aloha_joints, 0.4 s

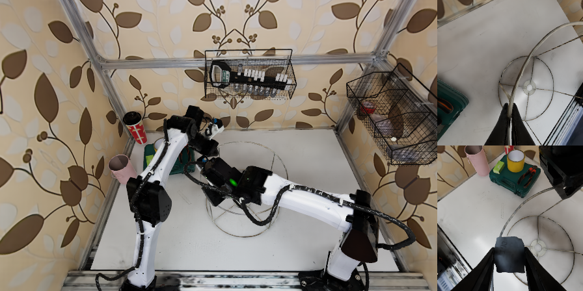R joints 57 99 90 -43 13 16, 277 60 224, 51 39 -77, 60 -80 -1, 44. L joints -24 133 138 -75 24 16, 450 35 198, 14 -51 -85, -72 -64 27, 4. Camera -107 42 879, 66 -3 -75, -9 -100 -4
[-0.416, 2.313, 2.415, -1.302, 0.427, 0.272, 0.04, 0.996, 1.724, 1.571, -0.752, 0.220, 0.285, 0.47]

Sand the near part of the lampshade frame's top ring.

[-0.417, 2.307, 2.396, -1.277, 0.411, 0.252, 0.00, 0.998, 1.723, 1.571, -0.752, 0.222, 0.286, 0.00]
